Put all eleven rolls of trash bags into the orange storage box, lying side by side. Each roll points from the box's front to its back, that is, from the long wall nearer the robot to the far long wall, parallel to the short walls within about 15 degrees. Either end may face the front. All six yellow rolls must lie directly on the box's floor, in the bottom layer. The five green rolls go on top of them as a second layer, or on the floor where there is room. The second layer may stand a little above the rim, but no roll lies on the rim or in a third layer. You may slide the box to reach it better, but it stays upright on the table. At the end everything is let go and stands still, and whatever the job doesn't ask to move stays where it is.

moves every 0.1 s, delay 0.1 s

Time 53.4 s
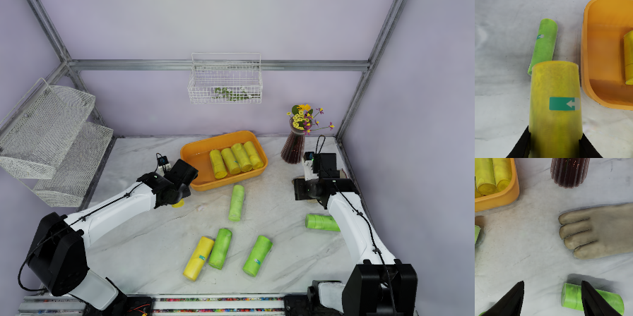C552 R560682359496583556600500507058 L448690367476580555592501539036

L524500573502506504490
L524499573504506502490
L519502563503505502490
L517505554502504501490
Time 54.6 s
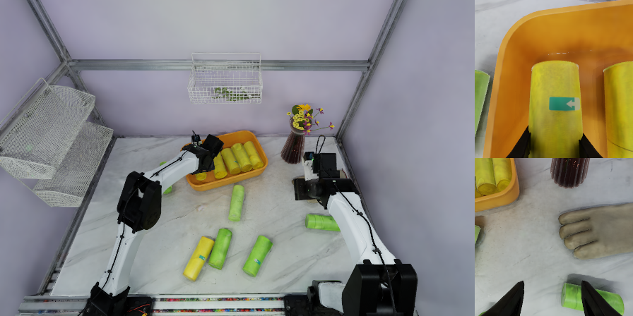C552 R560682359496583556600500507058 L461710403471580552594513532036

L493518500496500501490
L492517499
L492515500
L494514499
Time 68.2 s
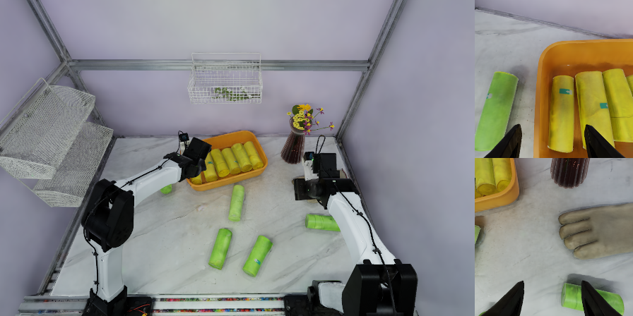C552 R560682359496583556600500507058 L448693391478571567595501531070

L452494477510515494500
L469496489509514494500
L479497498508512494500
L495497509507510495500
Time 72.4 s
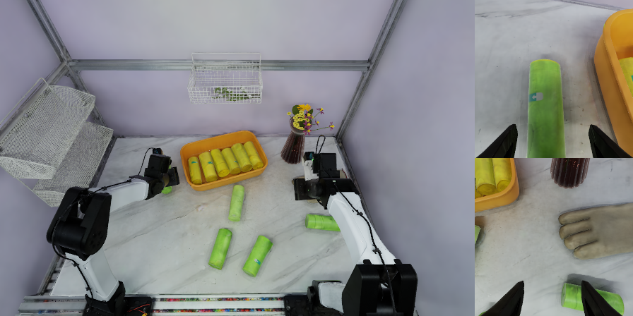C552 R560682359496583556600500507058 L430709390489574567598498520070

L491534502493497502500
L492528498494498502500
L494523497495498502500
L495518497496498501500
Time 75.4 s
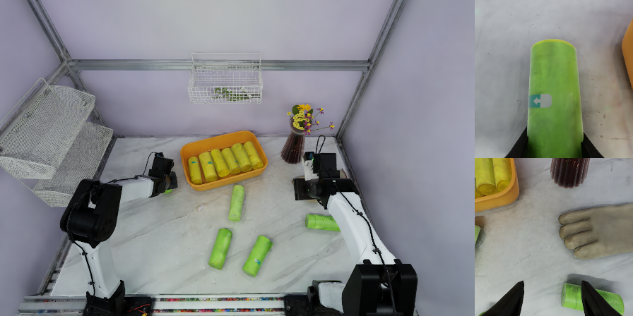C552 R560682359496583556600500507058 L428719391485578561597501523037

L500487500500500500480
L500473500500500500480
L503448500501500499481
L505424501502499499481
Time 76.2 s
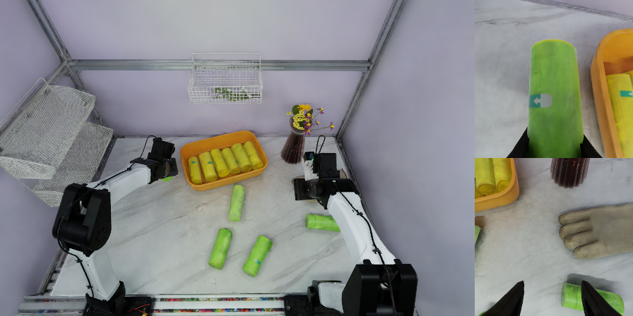C552 R560682359496583556600500507058 L434697394485577562597499525035

L561480513506493496490
L553495514504492497490
L541499514503492498490
L535493514505492498490
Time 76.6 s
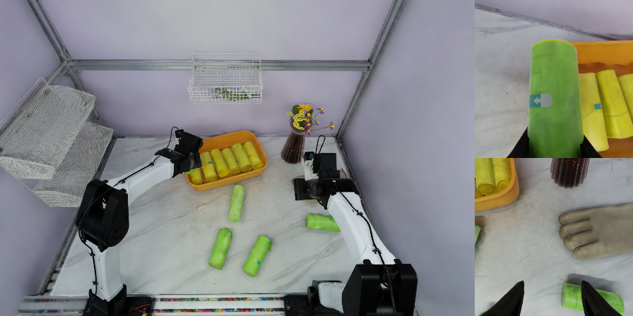C552 R560682359496583556600500507058 L458694398487575564596495526035

L526498514504493499490
L520507511501495502490
L510519507497496504490
L505525504496497505490
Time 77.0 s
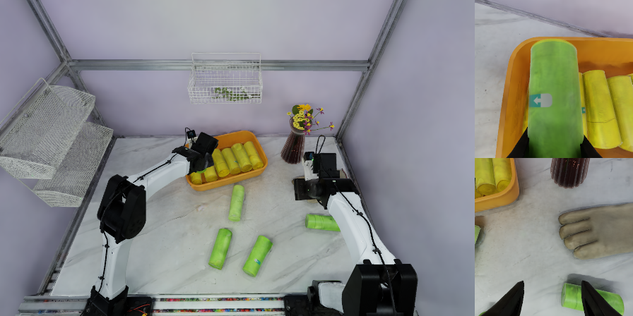C552 R560682359496583556600500507058 L465699401483576563595496531035

L501520502497498504490
L501511504499498503490
L502503506
L503502506502499500490
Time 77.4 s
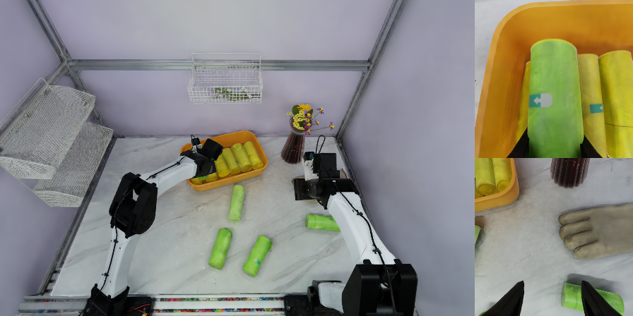C552 R560682359496583556600500507058 L464708400479579558595502532035

L502501505
L502500504
L502499503
L502498503
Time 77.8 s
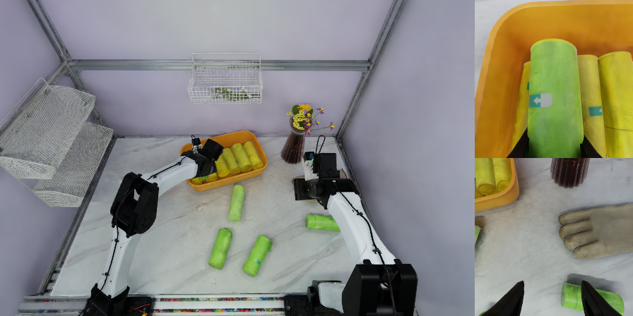C552 R560682359496583556600500507058 L465709401479579558595502532035

L502498503
L502498503
L502498503
L501498503
L501497502
L501497501
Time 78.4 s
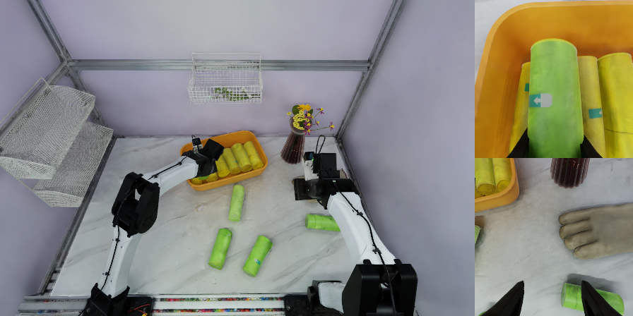C552 R560682359496583556600500507058 L465709402478578558594502533035

L501497500
L500497500
L500498500
L500497500
L500498500
L500498500
L500498500
L500498500
L500498500
L500498500
L500498500
L500498500
L500498500
L501498500
L500498500
L500498500500500500517
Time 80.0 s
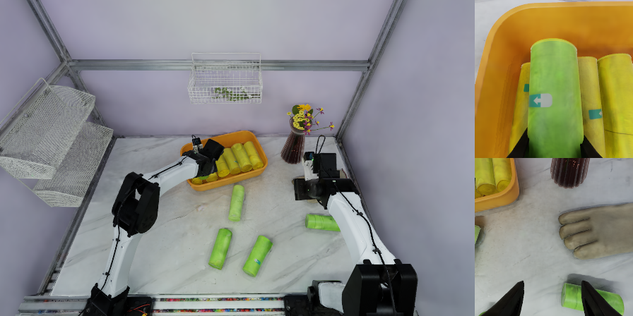C552 R560682359496583556600500507058 L465709402478578558594502533035

L500498500500500500517
L500496500500500500513
L501495500
L501482500
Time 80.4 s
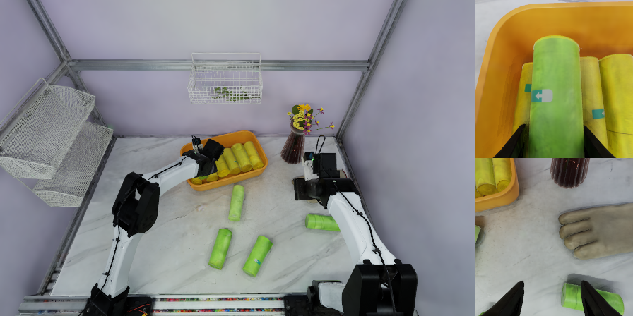C552 R560682359496583556600500507058 L465709402478578558594502533051

L501469500
L502444495501503499500
L503426488502505498500
L506427462503509497500
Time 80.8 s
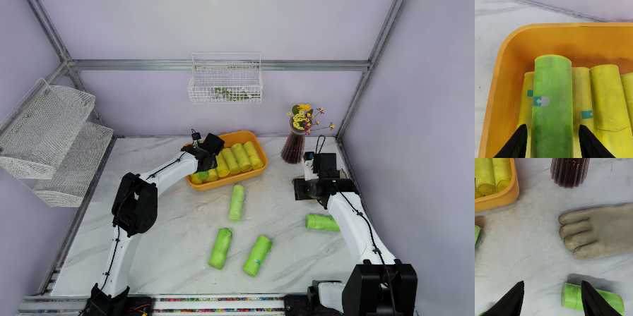C552 R560682359496583556600500507058 L465698402478578559595502533051

L512433442505513495500
L517460422505517495523
L522483418506520493523
L525499421507521492513
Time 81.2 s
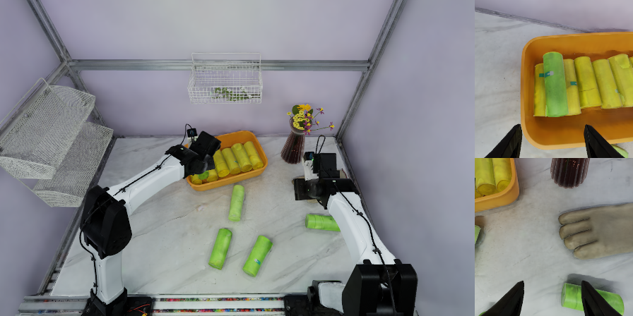C552 R560682359496583556600500507058 L468680379489574566598497519073

L526502425508522490500
L529496428510522488500
L530491427511523486500
L530492426511522486500
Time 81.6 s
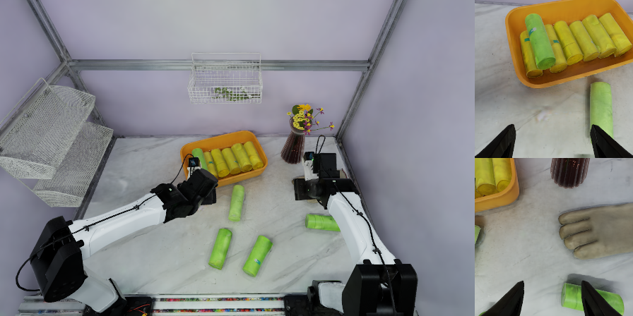C552 R560682359496583556600500507058 L474682352509570571600491495074

L527495425510521487500
L524506427509519489500
L521515429509516490500
L517528440507512491500
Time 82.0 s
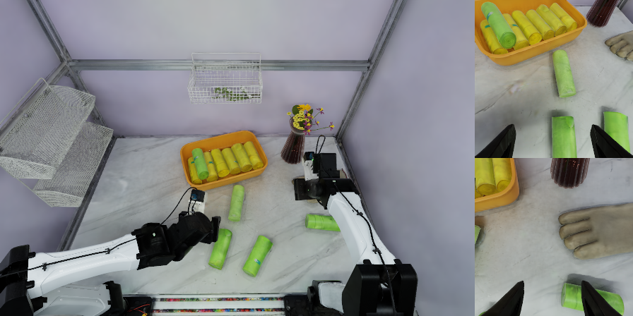C552 R560682359496583556600500507058 L482684325534562571594484468074

L514535450506508491500
L511537470504502495500
L510536484503497498500
L509531499501494501500
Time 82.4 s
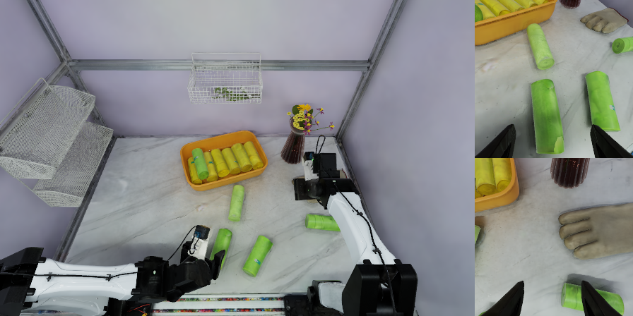C552 R560682359496583556600500507058 L485694310542559569590485458074

L504527506500494502500
L500516507500495501500
L501507505
L500503504
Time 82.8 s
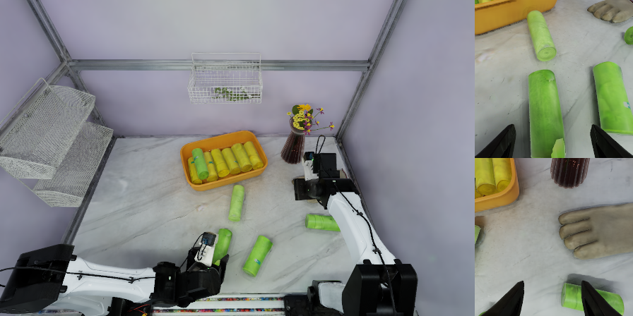C552 R560682359496583556600500507058 L487702310537560571592490461074

L500502504
L500503503
L500503503
L500503502
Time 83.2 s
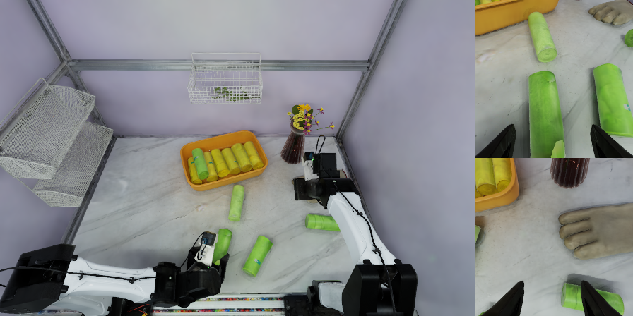C552 R560682359496583556600500507058 L487702311537559572592489462074

L499503502
L499502501
L499502500
L499502499
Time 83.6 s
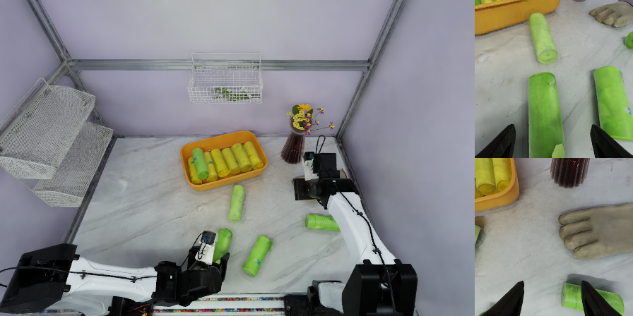C552 R560682359496583556600500507058 L487702311537559572592488463074

L498502499
L498502499
L498502499
L498502499
L498502499
L499502499
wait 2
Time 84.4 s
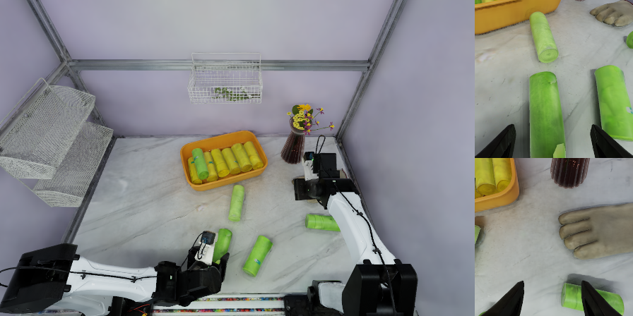C552 R560682359496583556600500507058 L487702311536559572592488463074

hold
L501515506499498504500
L502529513498495508500
L504538518498492511500
L509534521498491509500
L515520519499493503500
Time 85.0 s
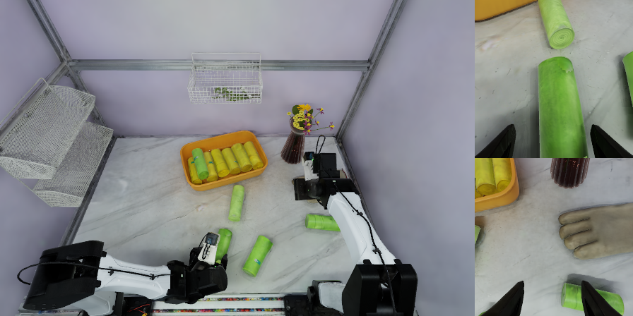C552 R560682359496583556600500507058 L485714314524565572595500468074

L514512517500495499500
L511503511501497497500
L509498507501499496500
L510494504501499496500
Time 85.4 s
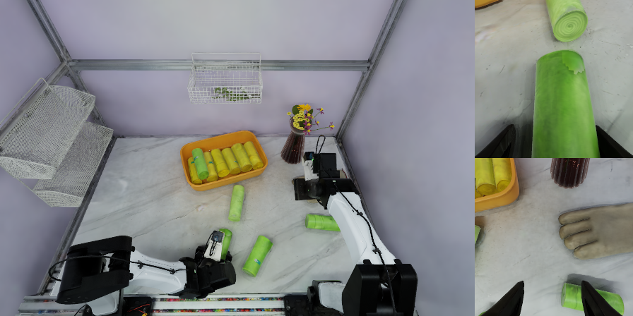C552 R560682359496583556600500507058 L486720318518567572596504473074

L509494504501499497500
L507495504
L507495504
L505496503
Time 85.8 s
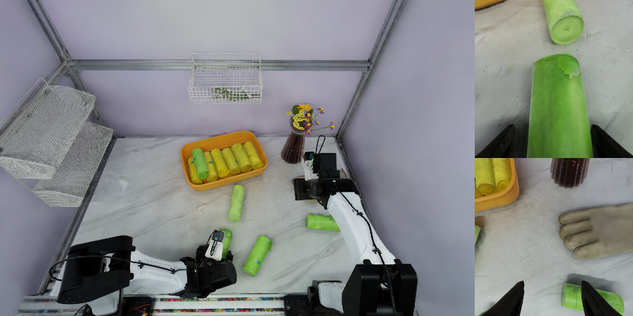C552 R560682359496583556600500507058 L488719318519566573596502473074

L503499502
hold
hold
hold
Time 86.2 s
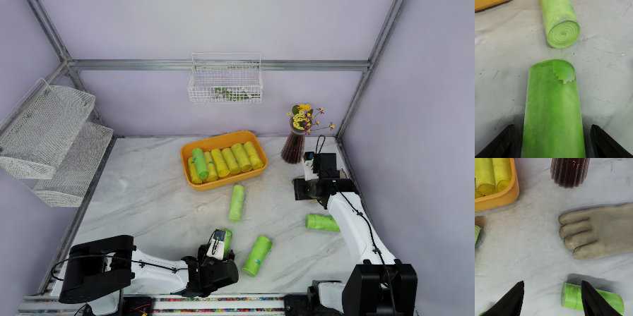C552 R560682359496583556600500507058 L489719319519566573596502473074

hold
hold
L500499500500500500460
L499500500500500500460
L499500500500500500478
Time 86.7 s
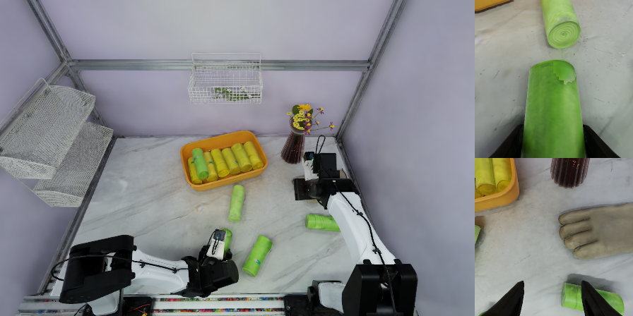C552 R560682359496583556600500507058 L489719319519566573596502473050

L500499500500500500491
L500485500500500500473
L500470500500500500473
L499445506500499499474
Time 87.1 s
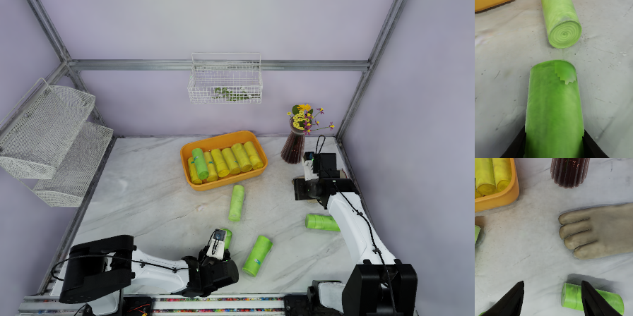C552 R560682359496583556600500507058 L488718319518566573596504473043

L499424512501497497490
L495424532501493497490
L488438547500490500490
L481464562500488504490
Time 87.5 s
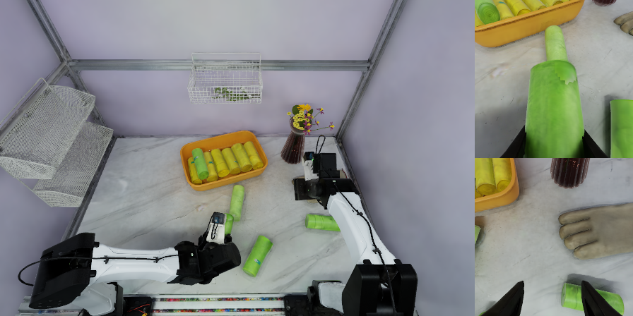C552 R560682359496583556600500507058 L490693329517562577598495483043

L481481567499488505490
L487494570498489503490
L492501572498489502490
L495502573499489499490
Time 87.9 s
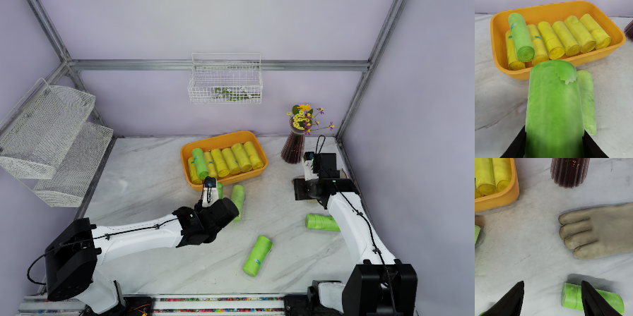C552 R560682359496583556600500507058 L482689355499562578600498503043

L498499575501489497490
L499497576502489496490
L499496577502489496490
L499497571502490496490
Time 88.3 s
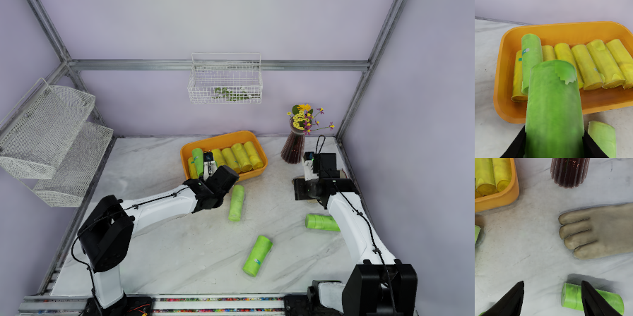C552 R560682359496583556600500507058 L480689381486561578598495521043

L498499565500492497490
L498501553499494498490
L498503546498496499490
L499514535496499501490
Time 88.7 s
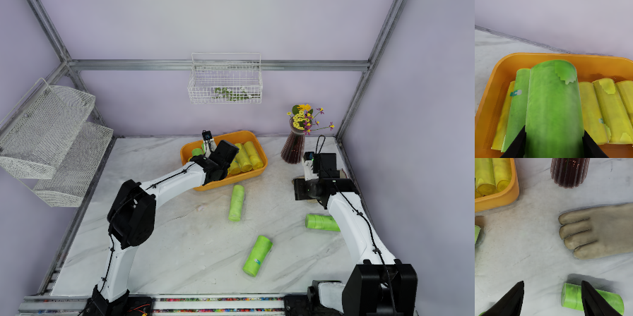C552 R560682359496583556600500507058 L478688401479559578595492531043

L500524529494501502490
L502537516492502504490
L504544506490503505490
L506540499491504505490
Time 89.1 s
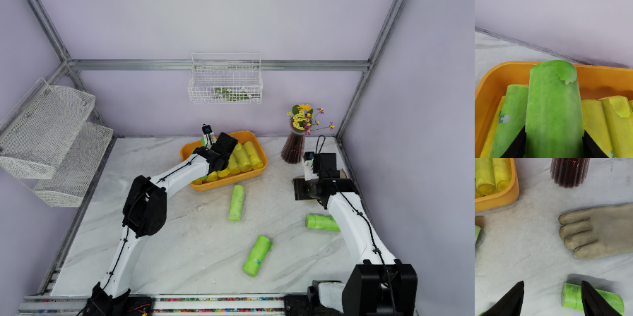C552 R560682359496583556600500507058 L476695411475561575593495535043

L507531498492504503490
L508521499495504501490
L508516500498503500490
L508510500499503499490
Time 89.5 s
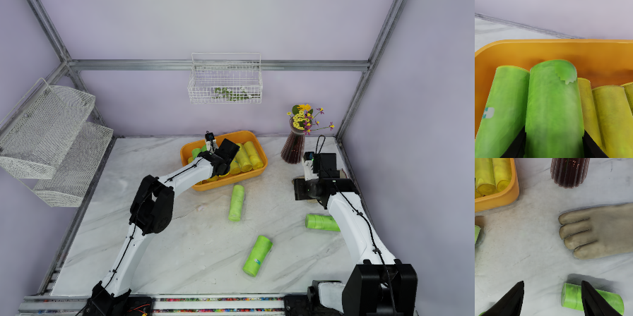C552 R560682359496583556600500507058 L476705410472565571594502535043

L508508500499503499490
L507507500499503499490
L507507500499503499490
L507507500499503499490
L507507500499503499490
L507506500
L505505499
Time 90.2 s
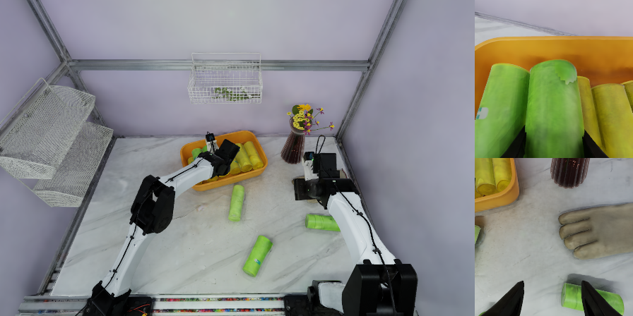C552 R560682359496583556600500507058 L476707410473566571594502534043

L504503499
L502501499
hold
hold
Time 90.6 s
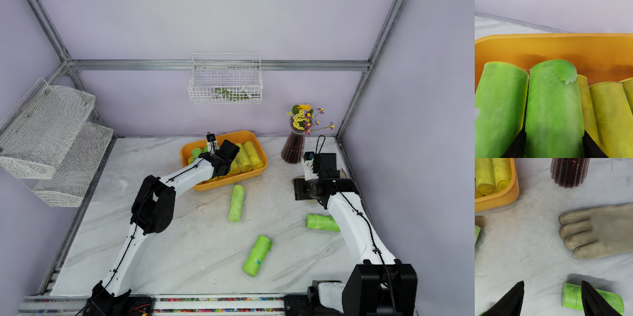C552 R560682359496583556600500507058 L477707410474566571594501533043

hold
L499501500500500500516
L499501500500500501516
R486503498501500501513 L499499500500500500514
R472505496503501502513 L499498498
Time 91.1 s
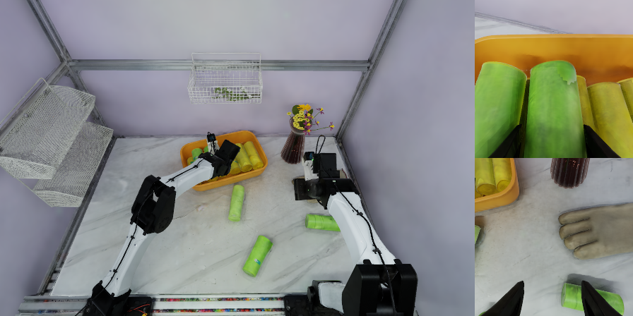C552 R560683359496583556600500507064 L478707411475565571595501533057

R449510492506503505508 L498486498
R437512489509507507500 L499474498
R431512491513511509500 L496449496498501501500
R431509495516515511500 L495427495
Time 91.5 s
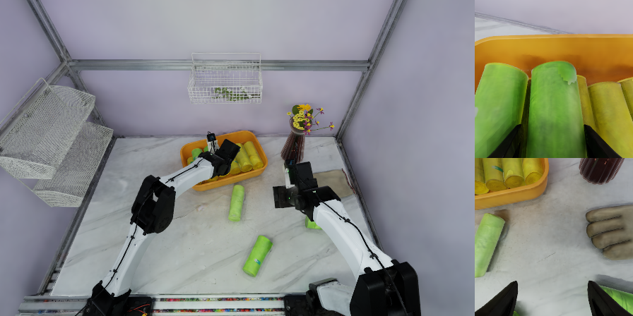C552 R541687354491581557599502512071 L477705410474566571595502532058

R433508499518518512500 L480422482497505500500
R434507501519519513500 L465423468495508499500
R440509503517519512500 L446442453493510499500
R446509504515518512500 L438454451494511497500
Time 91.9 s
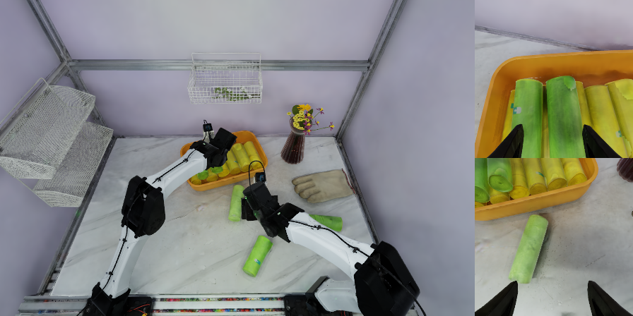C552 R515692349488573568599508509071 L472689405477569569596505527058

R461511510511517508500 L437471452495513496500
R469511514508516504500 L444480455495515495500
R483508519506514502500 L449483456496516495500
R492508518505511501500 L451481456497517494500
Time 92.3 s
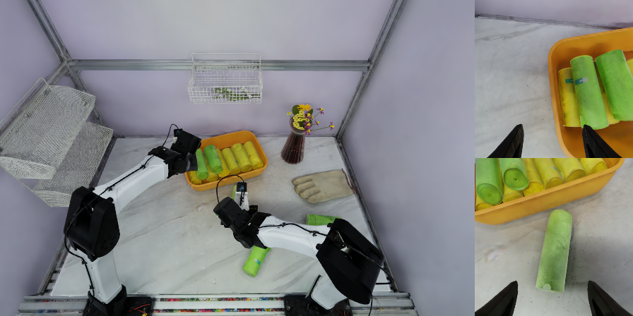C552 R500701349494568573599511498071 L446684385484578561598507517058

R501504513504508500500 L452481456497517494500
R503500509503505500500 L452483456498517494500
R502496508503504501500 L457489459498516495500
R501495507503504501500 L462495459497516496500
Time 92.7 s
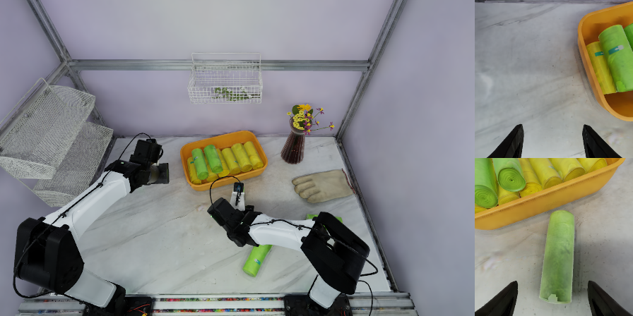C552 R500703351497567574599510495071 L429683373492581558600504507058

R501495506503503501500 L471498465498514497500
R501496506503503501500 L476500468498513497500
R501497505502503500500 L485500474499511497500
R501499504 L489498480500509497500
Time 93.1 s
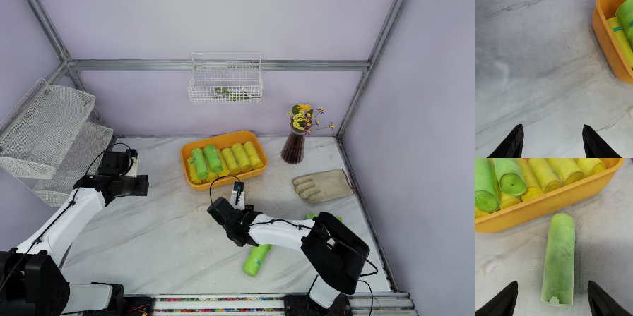C552 R499702352497566575599511494071 L416684362498584555600503499058

R501500502 L498495487501507498500
R502502500 L502493492502505498500
R502502500 L504492495502504498500
R502502499 L503492496502502498500
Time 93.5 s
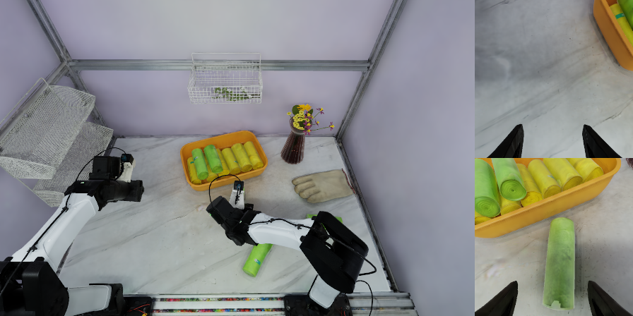C552 R499701353498565576599512492071 L413686359501584554600503494058

R501502499 L503491496502502498500
R501502499 L502491496502501498500
R501502499 L502492496
R501502499 L501495498
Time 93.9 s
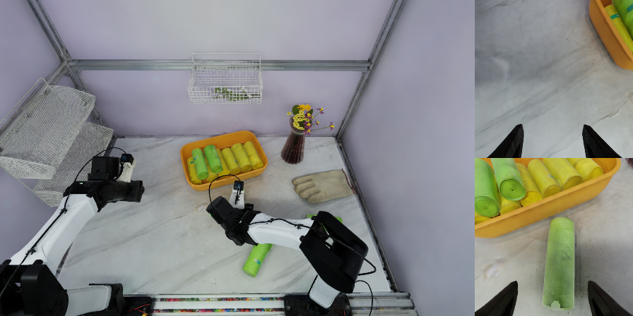C552 R499701353498565576599512492071 L414684358503583555600502492058

R501501499
R501501499
hold
hold
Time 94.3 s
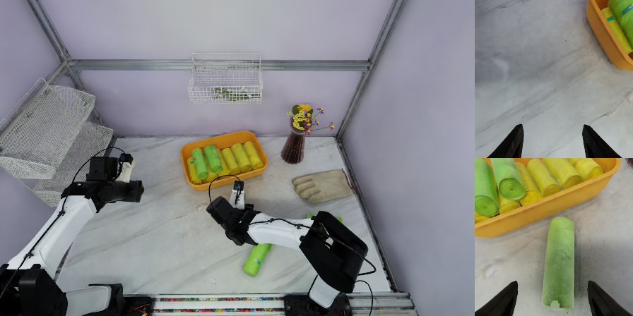C552 R500701352498565576599511492071 L414683358504583555600501492058

hold
R501514507498502497500
R501528514495504495500
R502538519493505493500
